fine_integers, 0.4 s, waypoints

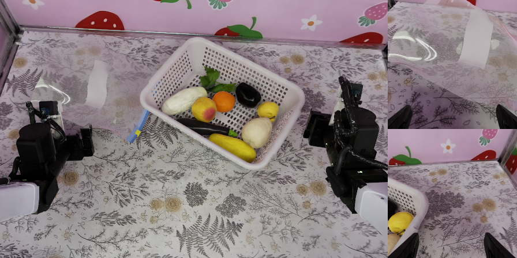R 410 -298 149, 87 -11 -48, -12 -99 1, 72. L 386 311 60, 86 2 -52, 7 -100 7, 93. Camera -17 4 839, 48 0 -88, 5 -100 2
40974,-29801,14881,26427,-1495,15638,7216,38567,31109,6004,27117,1438,15325,9300

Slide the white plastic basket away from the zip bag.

42111,-27036,15654,29639,-5516,9104,5422,38568,31113,6005,27118,1439,15326,9300
